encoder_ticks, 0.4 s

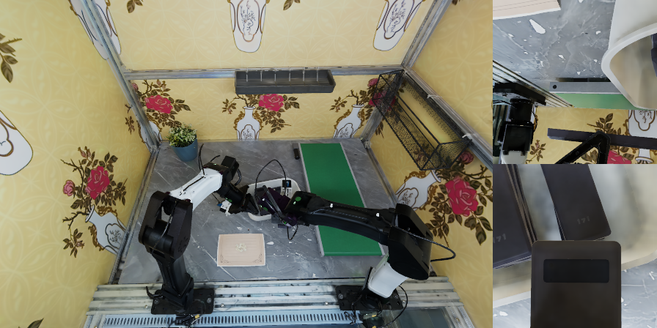R joints 56 98 71 -49 26 57, 262 -50 123, 49 -7 -87, -9 -100 3, 47. L joints -22 104 75 -57 48 -101, 264 59 139, -25 -69 -68, 96 -27 -7, 3. Camera -119 85 871, 64 0 -77, -2 -100 -2
2682,3164,2861,1487,2348,2697,47,1796,3229,2899,1396,2590,900,3

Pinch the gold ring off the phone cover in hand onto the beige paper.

2560,3101,2778,1569,2294,2551,3,1839,3190,2885,1350,2551,975,0
